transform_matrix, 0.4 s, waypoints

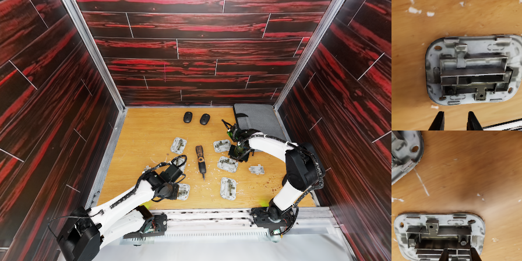R 280 -172 48, 5 2 -100, -44 -90 -5, 20. L 121 185 48, 12 -11 -99, -24 -97 8, 19. Camera -109 90 862, 60 -5 -80, -7 -100 1
right matrix: 0.895 -0.443 0.055 0.280 -0.445 -0.895 0.024 -0.172 0.038 -0.046 -0.998 0.048; gripper: 0.020
left matrix: 0.963 -0.240 0.121 0.121 -0.228 -0.968 -0.108 0.185 0.143 0.076 -0.987 0.048; gripper: 0.019

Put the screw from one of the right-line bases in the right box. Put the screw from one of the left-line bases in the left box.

right matrix: 0.899 -0.437 0.037 0.278 -0.438 -0.899 0.024 -0.174 0.023 -0.038 -0.999 0.042; gripper: 0.019
left matrix: 0.964 -0.237 0.122 0.131 -0.224 -0.969 -0.108 0.186 0.143 0.077 -0.987 0.047
